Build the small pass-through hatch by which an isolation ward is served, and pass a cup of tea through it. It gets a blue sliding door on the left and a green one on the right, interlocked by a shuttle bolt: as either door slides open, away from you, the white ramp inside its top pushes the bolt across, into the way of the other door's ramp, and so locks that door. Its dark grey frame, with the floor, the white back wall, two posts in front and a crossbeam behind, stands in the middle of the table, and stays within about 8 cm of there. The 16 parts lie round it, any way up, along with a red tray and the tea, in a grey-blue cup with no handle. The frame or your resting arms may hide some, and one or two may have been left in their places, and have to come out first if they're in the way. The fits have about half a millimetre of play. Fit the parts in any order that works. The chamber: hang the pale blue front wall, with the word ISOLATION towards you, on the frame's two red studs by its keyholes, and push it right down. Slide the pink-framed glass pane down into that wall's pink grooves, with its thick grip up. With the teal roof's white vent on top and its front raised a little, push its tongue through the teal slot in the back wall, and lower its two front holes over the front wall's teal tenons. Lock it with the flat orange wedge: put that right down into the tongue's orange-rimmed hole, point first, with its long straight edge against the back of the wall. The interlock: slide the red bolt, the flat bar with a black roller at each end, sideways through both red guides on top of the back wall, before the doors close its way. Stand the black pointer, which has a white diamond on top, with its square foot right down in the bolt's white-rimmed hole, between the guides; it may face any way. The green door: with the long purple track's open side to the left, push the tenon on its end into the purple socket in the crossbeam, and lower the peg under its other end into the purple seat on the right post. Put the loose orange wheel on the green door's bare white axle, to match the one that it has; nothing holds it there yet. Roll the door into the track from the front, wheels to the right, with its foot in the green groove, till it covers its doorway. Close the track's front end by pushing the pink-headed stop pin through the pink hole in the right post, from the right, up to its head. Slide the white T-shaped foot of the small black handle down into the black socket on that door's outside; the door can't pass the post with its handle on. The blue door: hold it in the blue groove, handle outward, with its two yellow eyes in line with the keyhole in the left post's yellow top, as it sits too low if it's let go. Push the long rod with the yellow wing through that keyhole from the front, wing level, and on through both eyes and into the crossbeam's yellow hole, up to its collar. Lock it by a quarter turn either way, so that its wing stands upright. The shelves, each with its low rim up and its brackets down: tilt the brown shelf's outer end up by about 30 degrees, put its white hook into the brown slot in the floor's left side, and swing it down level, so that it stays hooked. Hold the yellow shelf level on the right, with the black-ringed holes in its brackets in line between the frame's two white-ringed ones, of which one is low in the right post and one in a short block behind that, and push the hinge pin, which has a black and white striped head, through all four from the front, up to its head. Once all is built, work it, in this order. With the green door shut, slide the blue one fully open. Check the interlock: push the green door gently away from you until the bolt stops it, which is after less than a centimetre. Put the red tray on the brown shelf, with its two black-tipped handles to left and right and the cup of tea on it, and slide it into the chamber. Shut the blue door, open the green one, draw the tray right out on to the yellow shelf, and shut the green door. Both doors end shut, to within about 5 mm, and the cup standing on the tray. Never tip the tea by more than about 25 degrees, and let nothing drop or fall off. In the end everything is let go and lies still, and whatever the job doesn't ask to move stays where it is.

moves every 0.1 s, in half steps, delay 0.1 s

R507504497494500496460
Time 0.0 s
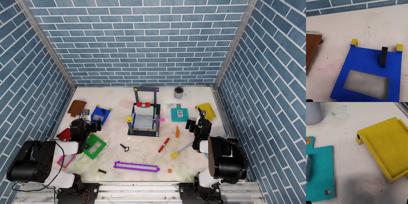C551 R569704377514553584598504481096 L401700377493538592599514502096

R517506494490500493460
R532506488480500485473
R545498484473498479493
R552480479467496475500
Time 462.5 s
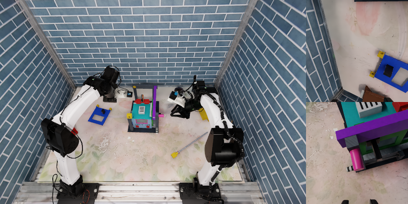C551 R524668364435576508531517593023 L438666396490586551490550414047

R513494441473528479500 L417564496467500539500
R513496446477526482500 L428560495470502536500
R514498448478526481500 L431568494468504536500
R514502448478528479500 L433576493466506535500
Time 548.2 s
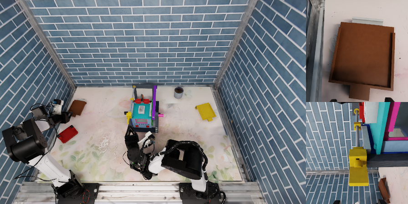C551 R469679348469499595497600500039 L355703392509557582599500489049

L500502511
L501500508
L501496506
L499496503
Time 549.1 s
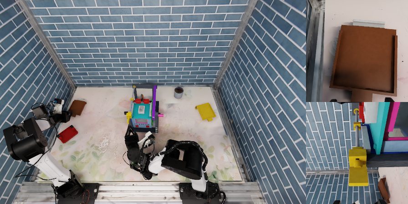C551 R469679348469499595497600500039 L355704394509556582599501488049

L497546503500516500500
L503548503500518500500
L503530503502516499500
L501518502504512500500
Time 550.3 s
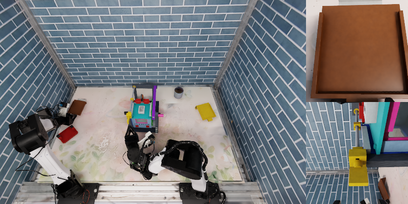C551 R469679348469499595497600500039 L356717396517558580597503477049

L504508498
L504502498
L504498498
L504498498
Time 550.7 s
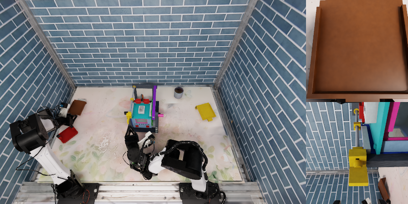C551 R469679348469499595497600500039 L356718396518558580597503477049

L504500498
L505500498
L503502497
hold
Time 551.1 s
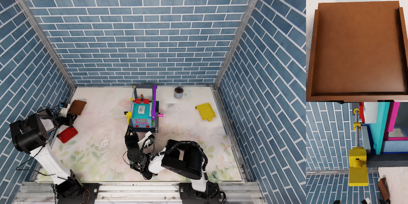C551 R469679348469499595497600500039 L357717396519557580597502475049

L500502496
L498502496
L498504496
L498504496
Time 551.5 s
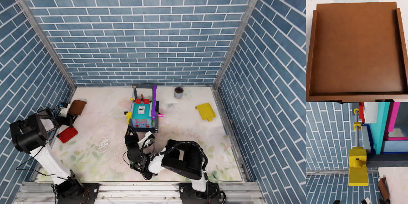C551 R469679348469499595497600500039 L357717396520556580597501475049

L498504496
L499502498
hold
L499502498500500500460
L499502498500500500460
L499502498500500500469
L501502497500500500471
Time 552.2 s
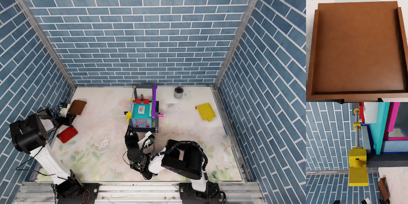C551 R469679348469499595497600500039 L357717396520556580597501475029

L499502498500500500471
L499502498500500500471
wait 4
R498496496499500494500 L504490500
R497494493501502487500 L507478501
R513460470504502480500 L515450500
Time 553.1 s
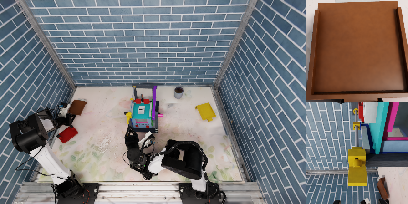C551 R469680348468501595500600499039 L356717396520556580597501475030

R532424448509504476500 L524422500
R556400435512506468500 L540390506497504503490
R572398437514510463500 L549364515499506507490
R564438458510514454500 L563370527495516513490
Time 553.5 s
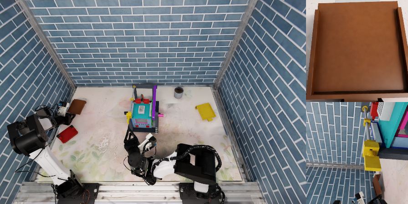C551 R473667338466500594510599504039 L360709395521559578597500474030

R548476476507516448500 L569386532491522519490
R533498490506514449500 L561416523487520519490
R520508495505512447500 L565436512481524522490
R514506498503512448500 L568440504478528525490
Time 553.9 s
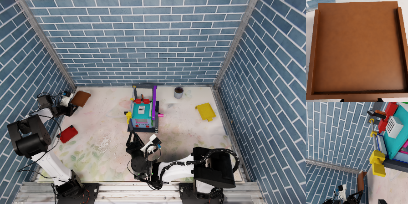C551 R477665334471504596533594506039 L370696401526564572593505462030

R504506505502512446500 L572440505480534529490
R496506511502514446500 L577446500481538531490
R483508516502512446500 L576466490476540530490
R479522521500512443500 L573482482474540529490
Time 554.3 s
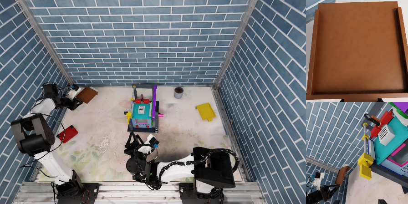C551 R476668335476510597556583505039 L381687405530572563582514445030

R473532523500512441500 L568492476471540528490
R473534528499514444500 L567494469473540528490
R474538534499514444500 L566492466475542527490
R474542536499514444500 L564490462476544529490
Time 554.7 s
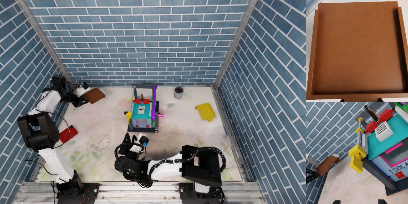C551 R469675337483517597577564502039 L391685404532582548567516428030

R473546538497514444500 L561490461477544528490
R472548539497514444500 L558492458477546526490
R472550541495514445500 L556494453477546526490
R476554544494514443500 L552496450477546526490
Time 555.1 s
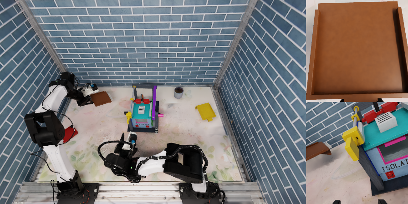C551 R461686344494524597592538497039 L402684401531590531544516412030

R477558546494514443500 L552498446476546524490
R479562545494514443500 L550498446478544523490
R491540533496512458500 L536496458483532516490
R492536532498512457500 L531498457483530516490
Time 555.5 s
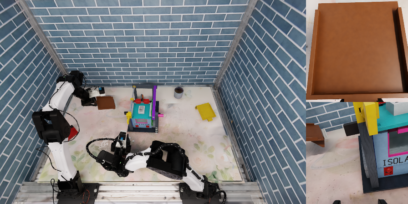C551 R456697349503529596598516492039 L409685397528594519526512404030

R487534534498512457500 L530498460485530516490
R479530536500512452500 L537500461485532516490
R484526532499512445500 L550504460483536516490
R499508518500510452500 L560510458483534516490
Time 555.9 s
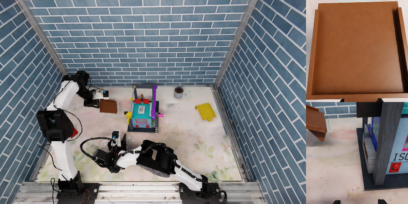C551 R451704353511531594599496489039 L414686394525596511511508401030

R506490508502506462500 L559514460485530516490
R513482505505506472500 L547510463486524513490
R511482506507506481500 L536512468489516509490
R507480506508506490500 L528514474490508507490
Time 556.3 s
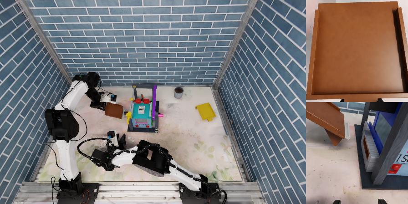C551 R450705353516531594598482489039 L424689391521598503497504400030

R507484506507504492500 L521508478492504506490
R505484506508504494500 L522510481494504505490
R506484508508504494500 L522512481494502505490
R505486506507504497500 L520514482494500505490
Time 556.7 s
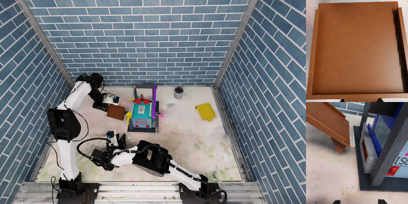C551 R451704354518528594597479488039 L427691390521598502495503400030

R502490505506504499500 L517508484494500505490
R502494504 L516506486495500504490
R502496504 L516506486495500504490
L519510485495498504490
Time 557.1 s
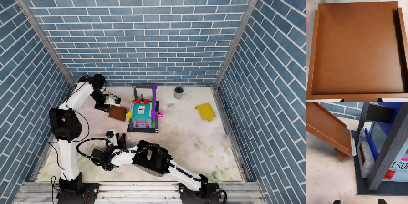C551 R451703354519526595597479486039 L428692390521598502495503400030

L517510484494498505490
L512506483494500505490
L507500486495500504490
L504498485495500504490
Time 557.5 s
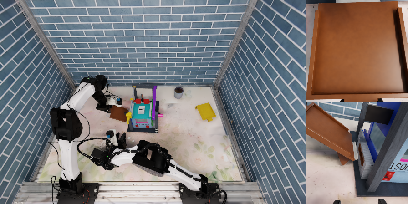C551 R451703354519526595597479486039 L430693390521598502495503400030

L504498485495498504490
L504498485495500504490
L504498485495500504490
L502498486
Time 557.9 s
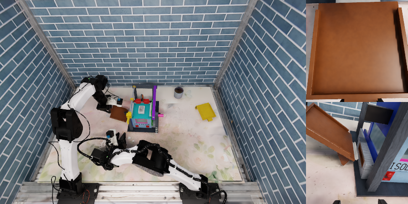C551 R451703354519526595597480486039 L430694390520598501495502400030

L500498489
L499496492
L498494496
L499494498
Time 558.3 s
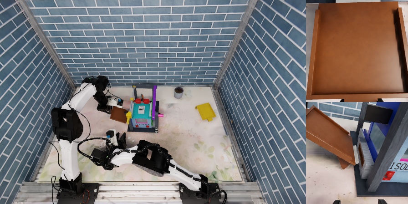C551 R451703354519526595597480486039 L430694388518598499495500400030

L500494500
L500494500
L501492502
L501492502
L501494502
L501492502
L501494502
L499494503
L496494502501502497490
L496494502
L496494502
L501494502
L501494502
L501494502
L501494502
L502494504
